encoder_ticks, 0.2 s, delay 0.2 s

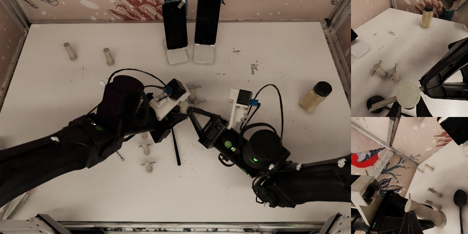R joints 46 97 21 77 1 58, 283 -6 174, 69 72 0, 38 -37 -85, 3. L joints -34 86 40 13 25 15, 298 21 138, 40 -77 -50, -89 -46 0, 19. Camera 9 30 700, 44 1 -90, 1 -100 -1
2572,3150,2285,2919,2057,2703,3,1666,3022,2501,2200,2329,2222,19

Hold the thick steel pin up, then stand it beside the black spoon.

2573,3151,2280,2921,2055,2702,0,1664,3020,2498,2195,2322,2218,0
